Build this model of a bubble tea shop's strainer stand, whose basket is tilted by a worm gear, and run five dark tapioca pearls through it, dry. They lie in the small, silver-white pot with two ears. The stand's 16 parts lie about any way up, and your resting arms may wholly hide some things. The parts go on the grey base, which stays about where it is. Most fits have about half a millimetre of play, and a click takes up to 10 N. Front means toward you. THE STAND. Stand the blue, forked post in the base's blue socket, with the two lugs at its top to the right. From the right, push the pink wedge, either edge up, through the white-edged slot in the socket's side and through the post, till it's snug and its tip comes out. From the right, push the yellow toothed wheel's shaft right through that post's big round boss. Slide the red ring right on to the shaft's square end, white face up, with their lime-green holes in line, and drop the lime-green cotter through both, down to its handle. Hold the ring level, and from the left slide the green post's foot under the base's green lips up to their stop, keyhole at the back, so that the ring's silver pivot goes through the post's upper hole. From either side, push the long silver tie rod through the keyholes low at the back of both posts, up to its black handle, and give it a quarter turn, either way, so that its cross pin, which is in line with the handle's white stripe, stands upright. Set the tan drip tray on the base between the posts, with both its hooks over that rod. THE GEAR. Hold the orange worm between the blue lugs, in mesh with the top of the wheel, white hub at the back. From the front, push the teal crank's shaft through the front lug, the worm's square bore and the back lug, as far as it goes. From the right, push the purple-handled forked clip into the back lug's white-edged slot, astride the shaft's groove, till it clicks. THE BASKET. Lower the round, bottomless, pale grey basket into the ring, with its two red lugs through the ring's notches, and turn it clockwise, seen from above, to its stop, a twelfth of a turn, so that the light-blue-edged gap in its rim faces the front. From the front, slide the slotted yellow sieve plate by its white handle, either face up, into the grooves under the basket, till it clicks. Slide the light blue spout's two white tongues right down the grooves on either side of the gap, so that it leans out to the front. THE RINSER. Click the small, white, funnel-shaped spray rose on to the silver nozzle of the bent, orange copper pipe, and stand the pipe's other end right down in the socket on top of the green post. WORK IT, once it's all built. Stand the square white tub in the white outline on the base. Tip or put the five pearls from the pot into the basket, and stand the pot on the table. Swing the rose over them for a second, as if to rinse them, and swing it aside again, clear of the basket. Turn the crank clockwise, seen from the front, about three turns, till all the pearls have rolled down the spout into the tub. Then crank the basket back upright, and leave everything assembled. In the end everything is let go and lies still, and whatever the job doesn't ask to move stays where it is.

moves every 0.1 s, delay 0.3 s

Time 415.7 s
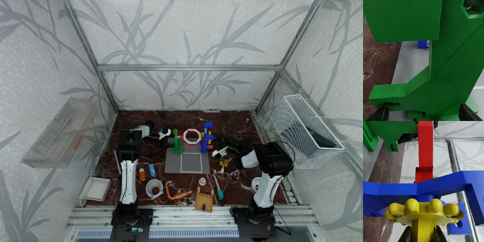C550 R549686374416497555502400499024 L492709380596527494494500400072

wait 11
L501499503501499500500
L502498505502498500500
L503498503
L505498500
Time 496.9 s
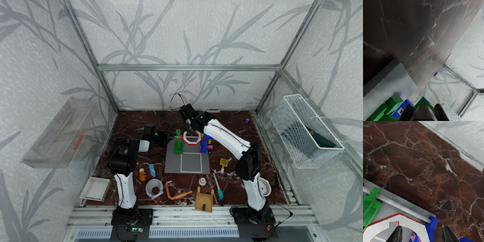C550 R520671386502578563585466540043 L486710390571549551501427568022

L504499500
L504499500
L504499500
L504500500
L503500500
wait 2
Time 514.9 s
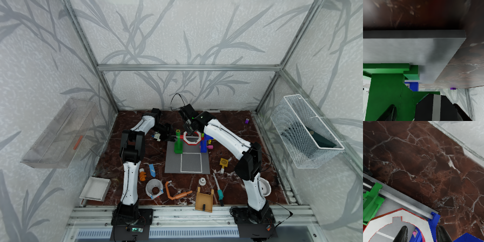C550 R520672384501580560585468541032 L490706387571571497503501600056

R514492467489504509500 L493455486515510508500
R513495468489504508500 L496454484517510508500
R511499472489504507500 L498459484517510509500
R511502471489504506500 L500463481517511509500
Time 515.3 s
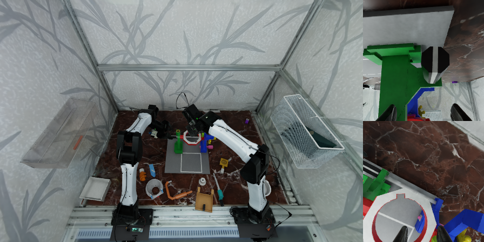C550 R524669377498584554588476541032 L487696385570571499507495600056

R511501471489504506500 L501469478516511510500
R511499472490504506500 L499474478515510510500
R511498472490504506500 L498474477515510510500
R512498471490504506500 L497472477516510510500
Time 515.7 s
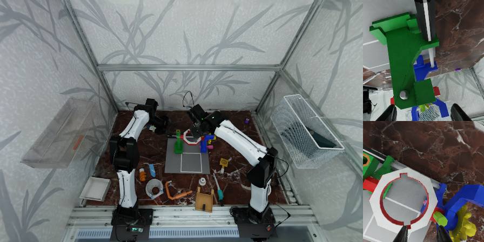C550 R527667370494588547590485540032 L488679380567574506517478596056

R512499472490504505500 L497473478516510510500
R512500470489504505500 L496473477517510510500
R512500469489504506500 L496474476519511510500
R511501471490504505500 L495480480517509510500
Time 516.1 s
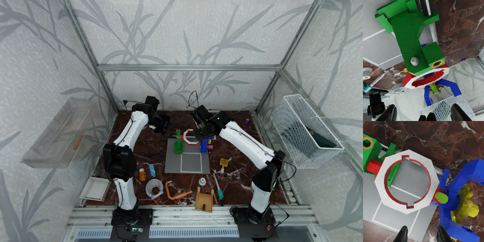C550 R530666363491591541592492538032 L490668372564576510527465590056

R512500469489505505500 L496480483520510510500
R513499466488505506500 L498480487523511510500
R515501462486506506500 L498482486525512511500
R516501459486506506500 L499481487527513512500
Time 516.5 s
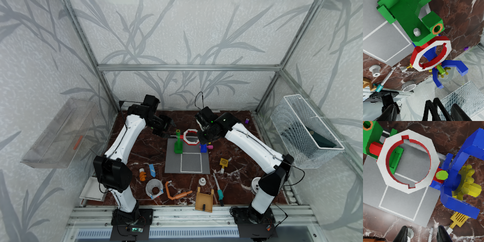C550 R533664356488593535593498536032 L491657363562577516537453580056

R514502460486506506500 L499484491529513513500
R513504461485506505500 L500487495529513513500
R512505462484507504500 L500492499529513514500
R512507463484507504500 L501493502529513514500
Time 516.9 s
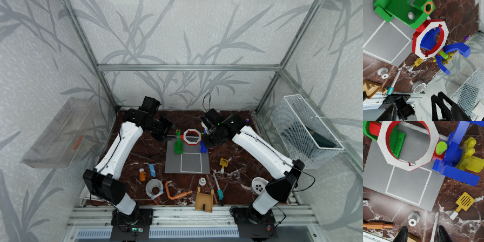C550 R537663346485595527595506531032 L493650354560577523550442565056

R511508463484507504500 L501493505529513514500
R511508463484507503500 L502493507529512513500
R509508466484506503500 L503493509530512513500
R509509468484506502500 L505494510530512513500
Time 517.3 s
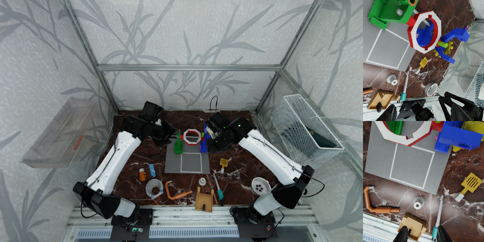C550 R541663337482597518596513525032 L494647348557577531564436542056

R508511469484506502500 L506493512530511513500
R507512470485506501500 L506493513531511513500
R506512472485506501500 L507493514531510513500
R505512474485506501500 L507492515531510513500
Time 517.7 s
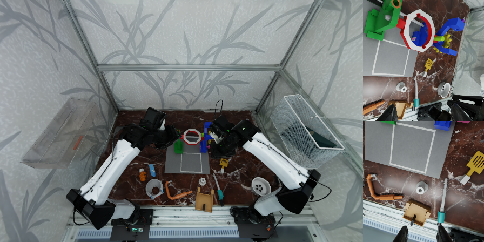C550 R544664329481598508597518518032 L497647344555575538575436519056

R504513476485506500500 L509491516532510513500
R503514478485506499500 L509491516532509513500
R502513480486506499500 L510492515532509512500
R501514482486506499500 L510490515532508512500
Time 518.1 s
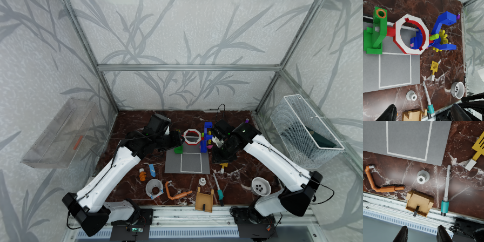C550 R545667324480598499597520512032 L500648342553572545582443494056

R500516483486506499500 L511489515532508512500
R500519484485506498500 L512487514532507511500
R498521486485505498500 L511488513532507511500
R497523488485505497500 L510487511532506511500
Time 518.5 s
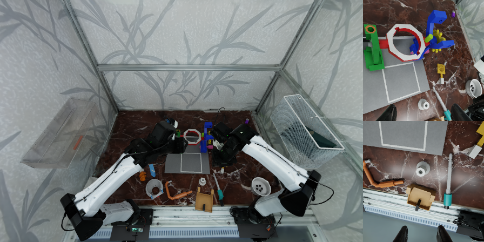C550 R545670320480598492598521506032 L504649341552567553585456472056

R496525489484505496500 L509485510533505510500
R496526489484506496500 L510484508533505510500
R497526488483506496500 L508483506533504510500
R498526487483506496500 L508482505533503509500
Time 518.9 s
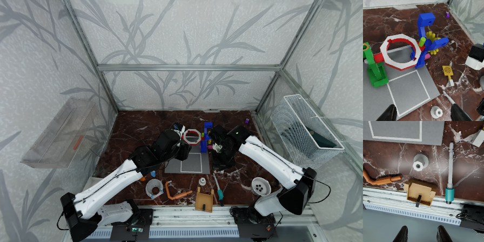C550 R545675318481597483598519500032 L508651339552561560584474453056

R498526486483506495500 L506482504533502509500
R498526485483506495500 L504482502533501509500
R498526484483507495500 L501481500533500508500
R498526483484507495500 L499480498532500508500
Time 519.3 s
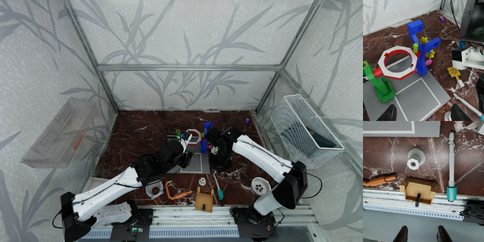C550 R544682316484595473599515494032 L511652335553551567580496440056

R498528481484507495500 L496480496532498507500
R498529480484507495500 L494480494532497507500
R500528480486505495500 L489484491531497506500
R500525480489504496500 L485486489529496505500
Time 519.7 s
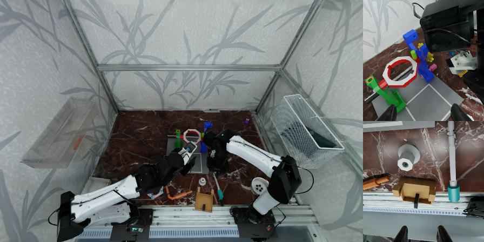C550 R543688314487592464599510489032 L513653331554542573574517435056

R500519481491503497500 L480487490528494504500
R500515483493502497500 L478486491525493502500
R500511486494502498500 L478487495522492501500
R501509487494501498500 L482485500516492499500
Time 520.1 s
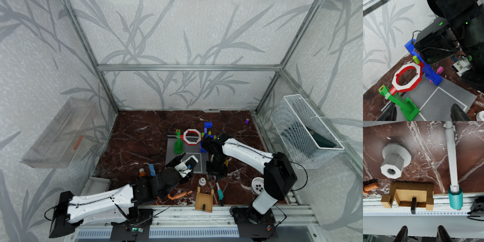C550 R544696311489589457599505484032 L512655324556528578567541437056

R502507486493501497500 L486488502512492499500
R503506485493501497500 L489491502509494498500
R504506484492501497500 L491496500507495499500
R505506484492501497500 L491497500506495499500
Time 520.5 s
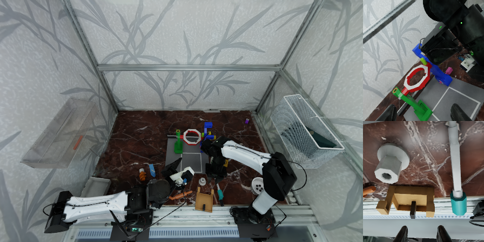C550 R543700310489589457599504484032 L507655318556515582563556446056

R505505484492501497500 L492496500506496498500
R505505484493501497500 L492497500506496498500
R505505484493501497500 L492497500505496498500
R504504485493501497500 L493495501505495498500
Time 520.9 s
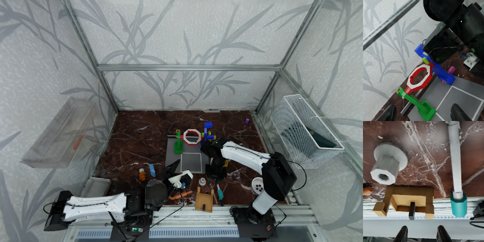C550 R543701309489589456599504484032 L505657317556512582562560449056

R503502486493501497500 L494493503504495497500
R503501487493501497500 L495492505503494497500
R503501487493501497500 L495491505503495497500
R504501487493501497500 L495491505503495497500
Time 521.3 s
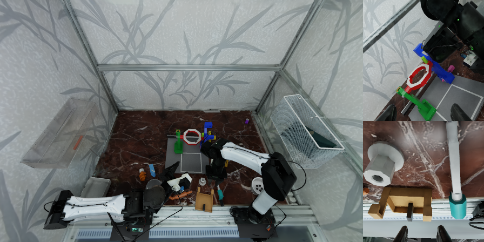C550 R544702308490589455599503484032 L504658315557511581560562449056

R504501488494501497500 L496491505503495497500
R504501490494501497500 L496493504502495497500
R503501493496501498500 L498495503501497498500
R502501496 L499498501
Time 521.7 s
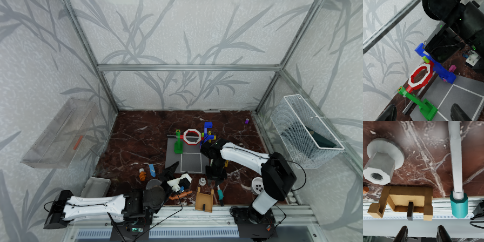C550 R544702307490589455599503484032 L504658315557511582561562450056

R502500498
hold
hold
hold
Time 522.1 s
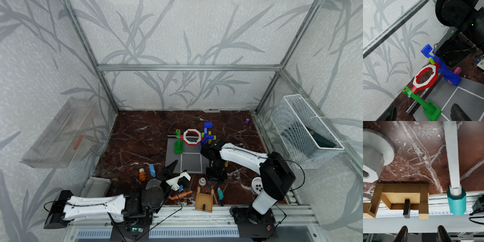C550 R545702305492586450599500483032 L503656316553507584565561454056

R494505500
R489510498500501502500
R489515496
R491517496
R492517497502501502500
R492515499503501502500
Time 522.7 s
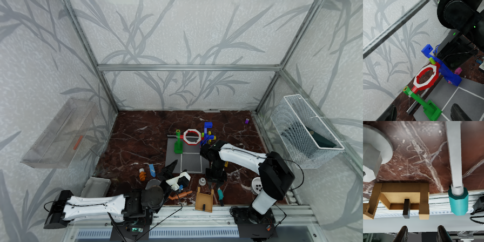C550 R544703303492586449599499483032 L503656316553507584565561454056

R492513500503500503500
R493509503503501503500
R495508502502500502500
R496508501
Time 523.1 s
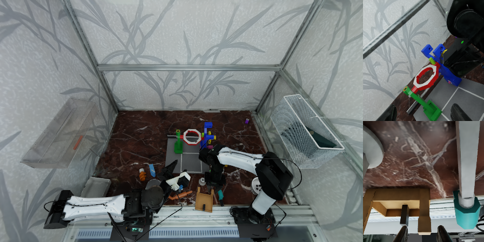C550 R543707301492585448598498483032 L503656316553507584565561454056

R498508498501499500500
R499509497
R498507499
R497505502
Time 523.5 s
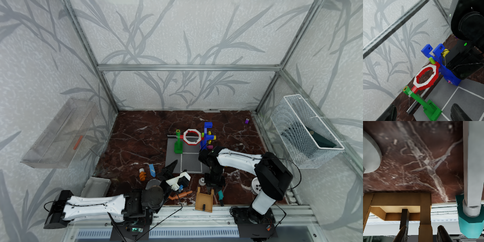C550 R543710300492585449598499483032 L503656316553507584565561454056

R496503504
R496503504
R496502504
R496502504
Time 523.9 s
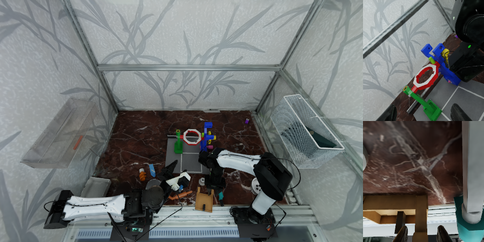C550 R544711298493585448599497483032 L503656316553507584564561454056

R497502503
R498502502
R499501502
hold
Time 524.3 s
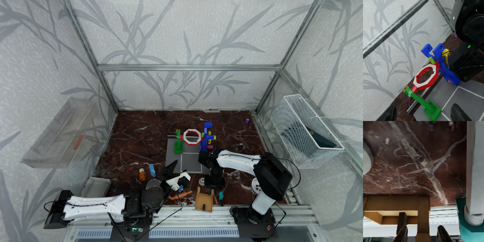C550 R543711299493586449599498483032 L503656316553507584564561454056

hold
hold
hold
R500500500500500500468
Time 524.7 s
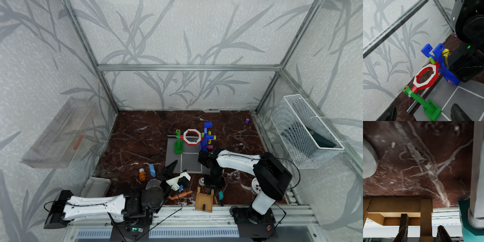C550 R543712299492586449599499483032 L503656316553507584564561454056

R500500500500500500468
R500500500500500500488
R500500500500500500489
R500500500500500500489
R500500500500500500489
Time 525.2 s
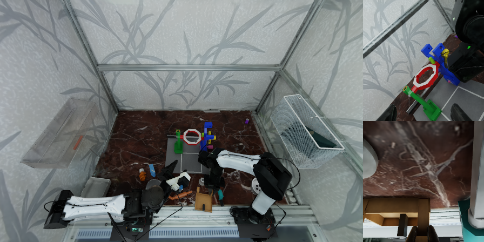C550 R543712299492586449599499483011 L503656316553507584564561454056

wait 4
R503486496497501498490 L501496500500500503494
R506472492495502496490 L502492500499500507494
R503453495496504499490 L503469500499501506500
R499438498499505504490 L503449500500501504500
R494431506504508512490 L502445501501501498500
R492431510506511517490 L500453502501501495500
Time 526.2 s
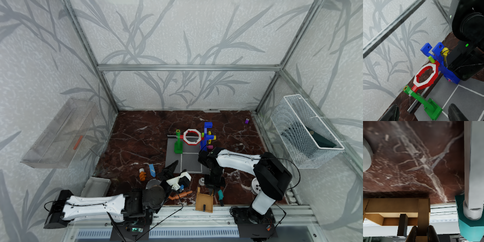C550 R543710298493585448598497483011 L503656316553509584563563454050

R489442516507513518490 L500480503501501495500
R486453521508512519490 L502498503502501495500
R486467517506509515490 L502505503502500496500
R485471521506508515490 L502519504502500497500
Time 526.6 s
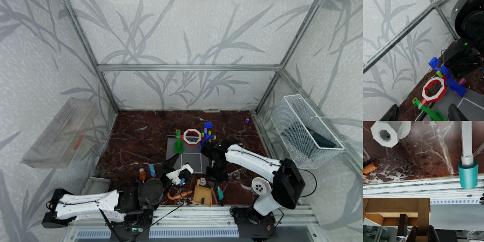C550 R541693302483587453597507478011 L504638316555507584565560453050

R482471527507509517490 L501528504502500498500
R479467534508510519490 L501537505
R479465539510511520490 L501530505
R479465541510510520490 L502517506502500498500
